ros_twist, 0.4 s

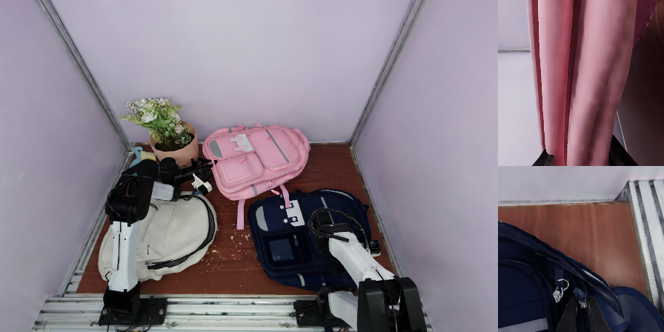R 145 -405 65, 0 -68 -73, -100 0 -1, 7. L 506 86 128, 34 -94 3, 4 -2 -100, 38. Camera -120 -71 876, 64 2 -77, 1 -100 -1

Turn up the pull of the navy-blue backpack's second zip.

right_twist: {linear: {x: 0.000, y: -0.001, z: 0.001}, angular: {x: 0.01, y: 0.00, z: -0.01}}
right_gripper: {position: 0.000}
left_twist: {linear: {x: -0.003, y: 0.001, z: -0.022}, angular: {x: 0.06, y: 0.02, z: 0.00}}
left_gripper: {position: 0.000}
